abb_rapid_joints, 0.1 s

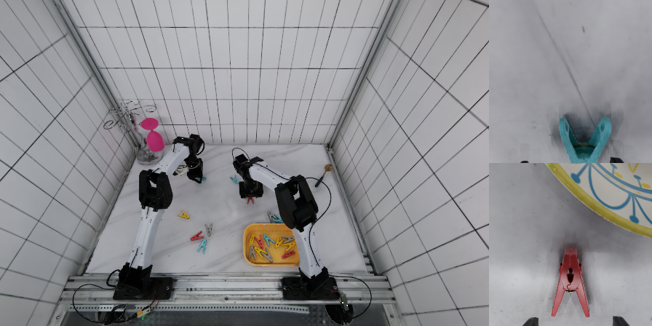R joints 31 123 96 -60 3 28, 368 -95 45, 8 -2 -100, 6 -100 2, 47. L joints -14 150 140 -78 5 -110, 490 166 31, 2 -10 -99, 100 10 1, 46. Camera -134 -63 887, 64 0 -77, 0 -100 0
T_ROB_R: MoveAbsJ [30.8,123.5,96.4,-59.9,2.7,27.8], vmax, fine, tool0;
T_ROB_R: g_MoveTo 46.9;
T_ROB_L: MoveAbsJ [-14.3,150.0,139.8,-77.8,5.2,-110.0], vmax, fine, tool0;
T_ROB_L: g_MoveTo 46.0;

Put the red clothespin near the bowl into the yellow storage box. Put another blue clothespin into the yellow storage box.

T_ROB_R: MoveAbsJ [30.7,124.8,95.5,-56.7,2.7,28.3], vmax, fine, tool0;
T_ROB_L: MoveAbsJ [-14.5,149.0,137.4,-74.7,4.8,-110.3], vmax, fine, tool0;
T_ROB_L: g_MoveTo 46.2;
